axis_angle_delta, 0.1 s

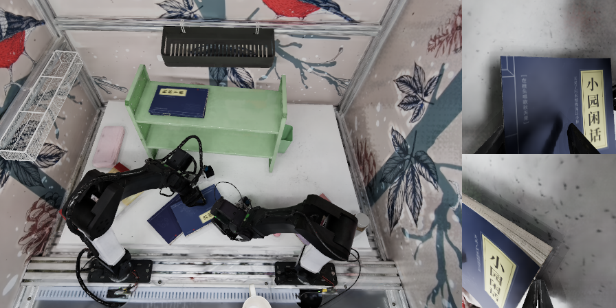R 169 -12 13, 32 42 -85, -53 -66 -53, 0. L 256 60 40, 0 -51 -86, -86 -43 26, 60. Camera -163 -42 978, 55 -1 -84, 1 -100 2

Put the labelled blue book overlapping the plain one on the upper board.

right position: 0.0 -0.6 -0.6; rotation: -0.91 0.29 -0.29 1.8
left position: -0.3 -0.2 0.0; rotation: -0.56 0.74 -0.37 0.8; gripper: 6.0
